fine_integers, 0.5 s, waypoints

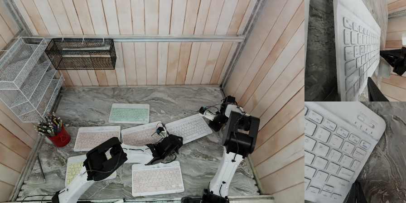R 416 -418 14, 25 18 -95, 77 -63 8, 0. L 316 -217 26, 61 -59 -53, 20 -53 82, 36. Camera -119 -60 908, 63 -2 -78, -2 -100 0
41627,-41763,1443,-27480,-13258,-4732,0,31647,-21712,2584,21106,6025,6053,3648

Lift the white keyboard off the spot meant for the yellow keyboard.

41155,-41844,1072,-26862,-13040,-4007,0,31234,-22445,7181,19352,5719,5473,0
